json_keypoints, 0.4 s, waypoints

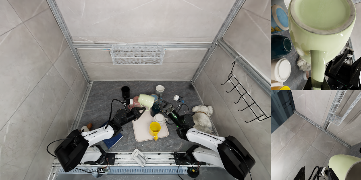R 281 -94 305, 68 64 36, 55 -12 -83, 34. L 263 7 223, 52 -85 -7, -15 -17 97, 13. Camera -116 68 891, 64 0 -77, 0 -100 0
{"right": {"points": [200.2, -171.0, 262.7, 266.5, -90.3, 327.7, 296.1, -96.9, 283.2]}, "left": {"points": [200.4, 108.8, 231.3, 260.1, 3.7, 238.6, 265.1, 9.4, 206.7]}}

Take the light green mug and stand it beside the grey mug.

{"right": {"points": [206.8, -159.5, 266.6, 270.9, -80.1, 335.3, 301.9, -85.7, 291.7]}, "left": {"points": [209.2, 106.1, 252.5, 270.1, 3.5, 268.8, 274.5, 5.0, 249.4]}}
